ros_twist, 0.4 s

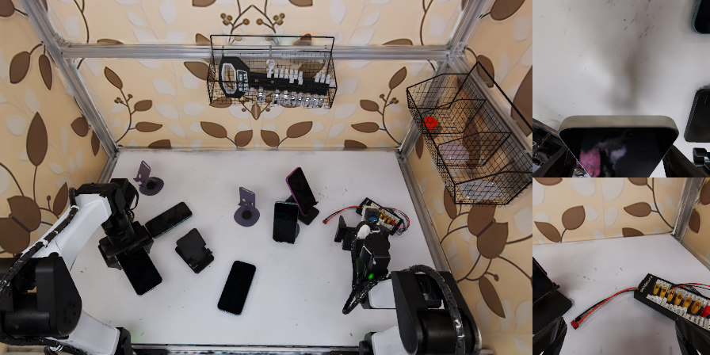R 356 -314 101, 97 -8 -23, -10 -99 -5, 93. L 237 315 105, -12 2 -99, 64 -76 -9, 70. Camera -121 -51 883, 63 1 -77, 1 -100 0

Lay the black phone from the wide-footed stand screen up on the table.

right_twist: {linear: {x: 0.000, y: 0.000, z: 0.000}, angular: {x: 0.00, y: 0.00, z: 0.00}}
right_gripper: {position: 0.093}
left_twist: {linear: {x: -0.004, y: 0.022, z: -0.129}, angular: {x: -0.11, y: 0.12, z: -0.01}}
left_gripper: {position: 0.058}
